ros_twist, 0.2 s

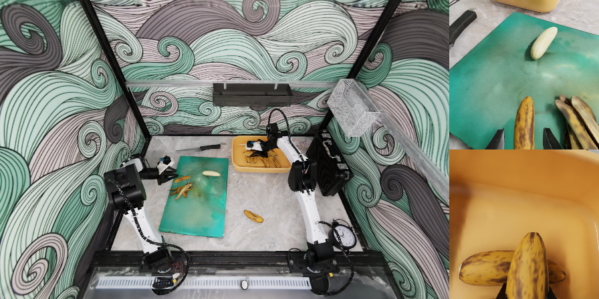R 556 -104 47, 16 65 -74, 97 4 24, 25. L 395 319 79, 34 -79 -51, -92 -40 0, 30. Camera -134 62 892, 65 0 -76, 0 -100 0

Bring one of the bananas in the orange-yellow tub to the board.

right_twist: {linear: {x: 0.002, y: 0.000, z: -0.001}, angular: {x: 0.00, y: 0.00, z: -0.03}}
right_gripper: {position: 0.023}
left_twist: {linear: {x: 0.000, y: 0.000, z: 0.000}, angular: {x: 0.00, y: 0.00, z: 0.00}}
left_gripper: {position: 0.031}
